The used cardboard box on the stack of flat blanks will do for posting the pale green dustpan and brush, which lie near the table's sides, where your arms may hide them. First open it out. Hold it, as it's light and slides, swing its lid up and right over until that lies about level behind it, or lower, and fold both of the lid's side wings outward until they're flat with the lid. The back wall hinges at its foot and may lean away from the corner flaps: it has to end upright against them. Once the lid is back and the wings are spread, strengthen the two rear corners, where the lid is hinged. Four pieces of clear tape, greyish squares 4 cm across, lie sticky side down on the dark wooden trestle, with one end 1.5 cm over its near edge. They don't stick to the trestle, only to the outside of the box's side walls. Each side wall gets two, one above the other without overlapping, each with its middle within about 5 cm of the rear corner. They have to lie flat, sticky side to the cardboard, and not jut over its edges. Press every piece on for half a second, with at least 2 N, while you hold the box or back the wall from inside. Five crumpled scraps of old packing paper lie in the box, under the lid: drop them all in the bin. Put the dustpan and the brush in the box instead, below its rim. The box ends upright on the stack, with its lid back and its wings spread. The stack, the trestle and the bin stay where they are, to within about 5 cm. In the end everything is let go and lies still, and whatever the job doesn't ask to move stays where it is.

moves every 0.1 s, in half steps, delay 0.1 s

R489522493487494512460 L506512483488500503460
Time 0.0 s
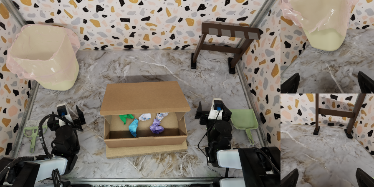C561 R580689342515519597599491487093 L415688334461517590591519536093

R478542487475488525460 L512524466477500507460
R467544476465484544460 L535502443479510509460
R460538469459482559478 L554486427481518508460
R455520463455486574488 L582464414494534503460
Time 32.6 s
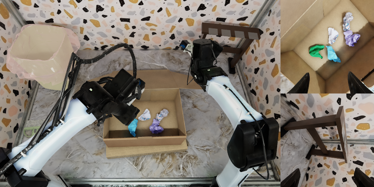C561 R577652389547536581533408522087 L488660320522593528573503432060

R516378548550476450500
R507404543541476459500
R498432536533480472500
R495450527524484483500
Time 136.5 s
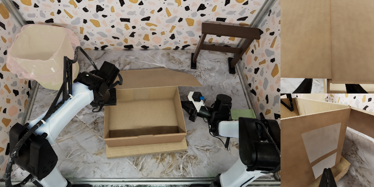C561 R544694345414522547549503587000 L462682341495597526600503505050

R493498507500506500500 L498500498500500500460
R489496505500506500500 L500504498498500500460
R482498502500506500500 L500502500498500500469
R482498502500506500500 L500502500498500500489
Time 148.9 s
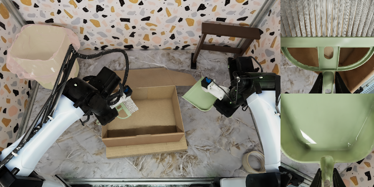C561 R577663324500599516572488568018 L471664319510598519557510418018

R486450514520490500490 L556478515507510491490
R493458513518494502490 L537480510507506491490
R499462512516498502490 L523478507505504491490
R501464512516498502490 L515478508505502491490
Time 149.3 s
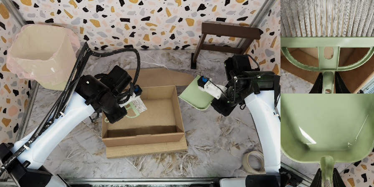C561 R574661325500598518569487571018 L478664320512597519553510416018

R501464512516498502490 L515478508505500491490
R501464512516498502490 L515480506505500491490
R501464512516498502490 L515482506505502491490
R501468510514500502490 L513484507505500493490
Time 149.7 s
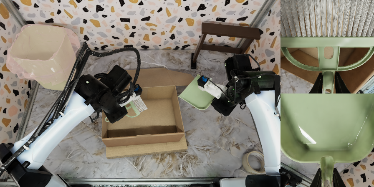C561 R574660325500598520569486571018 L478663320513597520553510416018

R500476504512500501490 L511488505503500494490
R498484502508500501490 L509492505
R498488502506500501490 L506496503
R500494504 L502498502
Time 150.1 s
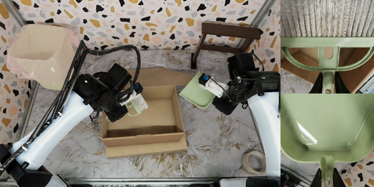C561 R574657326499597524568483571018 L479661321515597521553510416018

R498498504
hold
hold
hold
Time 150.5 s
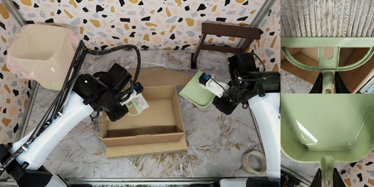C561 R574657326499597525568483571018 L480661321516596521553510416018

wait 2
L496520497493500507490
L493538493484500514490
L496574497475500523490
L498604500465500530490
L505622505471500526490
L507622509480500519490
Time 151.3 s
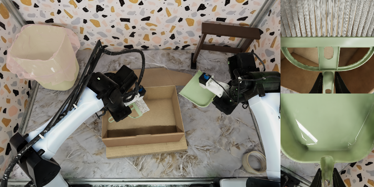C561 R574657326499597525568483571018 L480672322507599510552505415018

L502612502489502509490
L498610498495502507490
L493592493495502505490
L491576491495502507490
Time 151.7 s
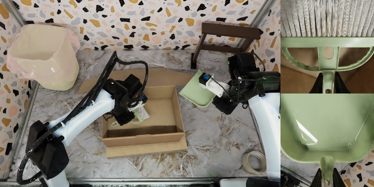C561 R574657326499597525568483571018 L481689322502600504552502415018

L491554491495502507490
L486546488493502507490
L486534486493502509490
L486528486491502509490
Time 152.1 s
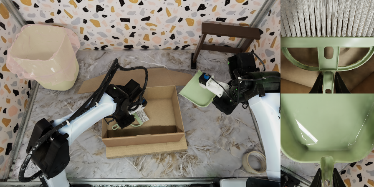C561 R574657326499597525568483571018 L481695322502600504552502415018

L486522488493502507490
L486520486493502507490
L486520486493502507520
L484518484491502509520
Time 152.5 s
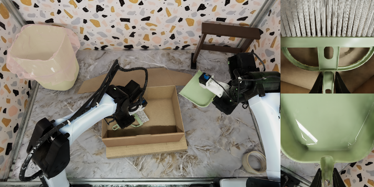C561 R574657326499597525568483571018 L481696322502600504552502415018

L486514488493500507517
L489512489493500507500
L491508491497500504500
L493504493
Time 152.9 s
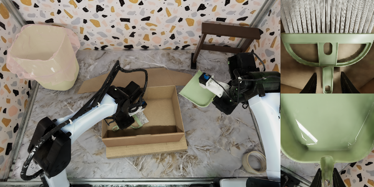C561 R574657326499597525568483571018 L480698321500600502552501415036

L486482486495500507500
L481460480491500509500
L488416487497500504500
L500376500504500498500
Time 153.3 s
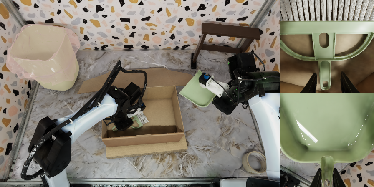C561 R574657326499597525568483571018 L478697319496600497552499415036

R482500498500496500490 L509340511524500481500
R466500498500490500490 L510322513538500467500
R421500495500476502490 L482330500540496465500
R386500492500466502490 L461342497538492465500
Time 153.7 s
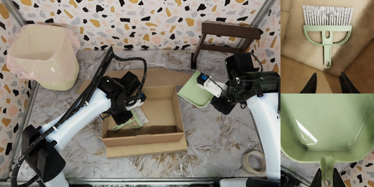C561 R571657326498597525566483573018 L479677321504600507552504415036

R351500488500454502490 L414382490527482471500
R333504488498450502490 L376416489515472476500
R338508489496450500490 L345442482508466481500
R346512490494452499490 L340450477504468481500
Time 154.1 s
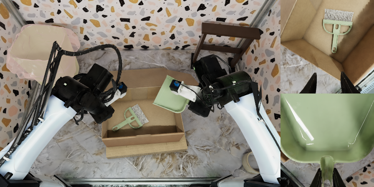C561 R546655324490596524544482588018 L464660319515597521563507423036

R380524488489462493490 L354454477506470483500
R406536485483468490490 L371456479508474483500
R446566488471482479490 L397464484508480485500
R473592495464490472490 L416468490508484487500
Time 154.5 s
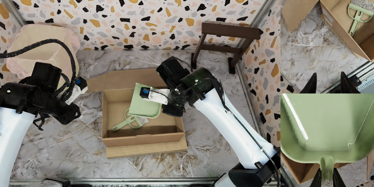C561 R524658323486597518523485596018 L437654316516595526580503440036

R488614503469496476490 L443474497509488491500
R493626507476498481490 L462472503511490493500
R498622500484498488490 L485470506513496494500
R500618498491498493490 L497470506514500496500
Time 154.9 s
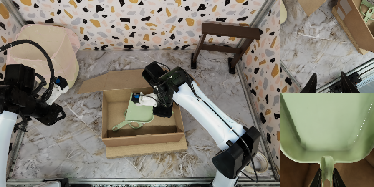C561 R521674325496600504520496598018 L426653314516595526585500448036

R503600494493498495490 L503470508514502496500
R507580491493498495490 L503472508514502496500
R507556491495498495490 L503472510514502496500
R510546487493498493490 L503474510514502496500
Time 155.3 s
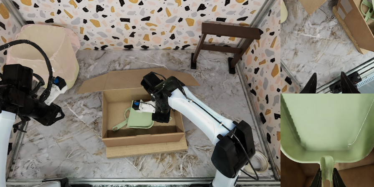C561 R521687324499600502520499598018 L426653314516595526585500448036

R512536484491498493490 L503476508514500496500
R514528484491498493490 L501484506510500499500
R514524484491498493490 L501490506508500499500
R514524482491498493490 L499494508
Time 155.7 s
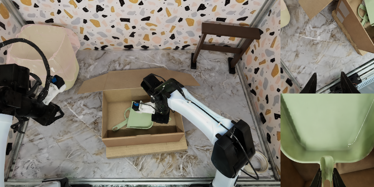C561 R521689325498600502520498598018 L426650314518594530585500448036

R512522480491498493519 L499498508
R512522480491498491519 L499500506
R510518485493498493516
R511514489493498495500
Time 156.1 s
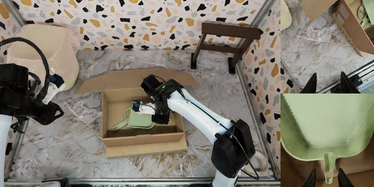C561 R521691324499600501520499598035 L426649315518593532585501448036

R509510491493498495500
R505506493
R512482484493498495500
R519460476491498491500
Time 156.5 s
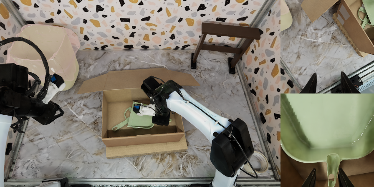C561 R522693323501600498519502598035 L426649315518593532585502448036

R512412484496500497500
R502370500504500503500
R493340513527502521500
R493332511540504533500
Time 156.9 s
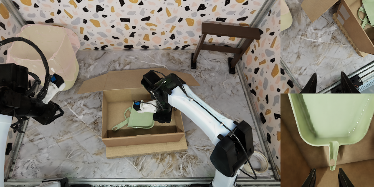C561 R522680323501600499519501598035 L426649315518593532585502448036

R520350500537522538500
R536356500533538542500
R569390506519560540500
R592424509507574537500
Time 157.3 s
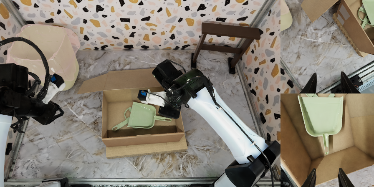C561 R526661322486598515529490595035 L426649315518593532585502448036

R598452508498576534500
R593464505496572531500
R573464503499558526500
R559464503503548524500
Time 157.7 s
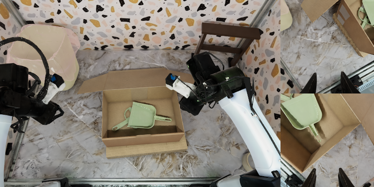C561 R543654324480596520564497577035 L426649315518593532585502448036

R540468501506534517500
R529472503508524513500
R512476503507514509500
R504478502507508509500
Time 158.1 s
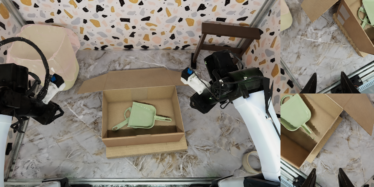C561 R551653325479595523576501565035 L426649315518593532585502448036

R500478500509504507500
R498478502509504507500
R498478502511504507500
R498478502511504507500
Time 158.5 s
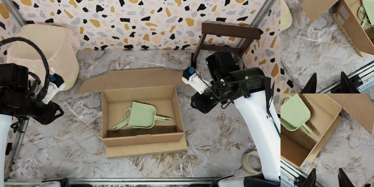C561 R551652324479595522577502564035 L426649315518593532585501448036

R498480502511502505500
R498486504509502505500
R497494508
R499500508
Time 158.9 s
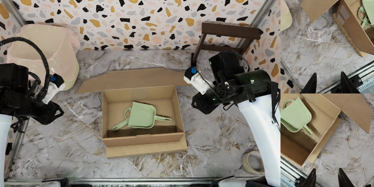C561 R551650324477594526578502563035 L426649315518593532585501448036

R499502506
R500502504
hold
hold
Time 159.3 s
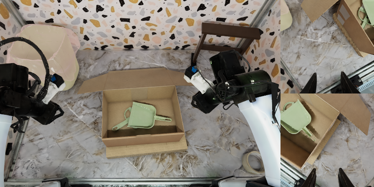C561 R551650325476593527578502562035 L426649315518593532585501448036

hold
hold
hold
hold
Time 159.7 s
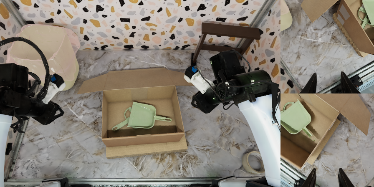C561 R551650325476593527578502562035 L426649315518593532585501448036

hold
hold
hold
hold
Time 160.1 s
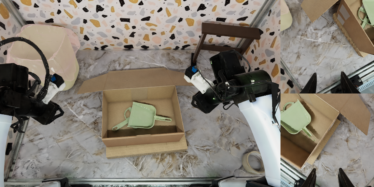C561 R551650325476593527578502562035 L426649315518593532585501448036

hold
hold
hold
hold
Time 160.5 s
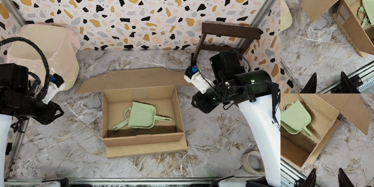C561 R551650325476593527578502562035 L426649315518593532585501448036

done
